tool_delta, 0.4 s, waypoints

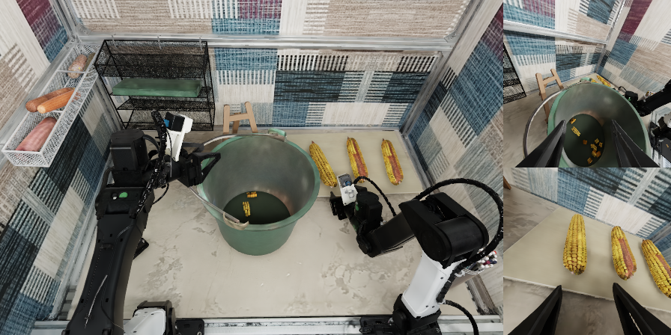R 312 834 557, -7 37 93, 93 -31 19, 72. L -97 531 460, 73 24 64, 69 -26 -68, 59. Camera 885, 1 79 62, 100 -1 0

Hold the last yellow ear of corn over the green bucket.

R506490498499497490499 L500500500500500500501
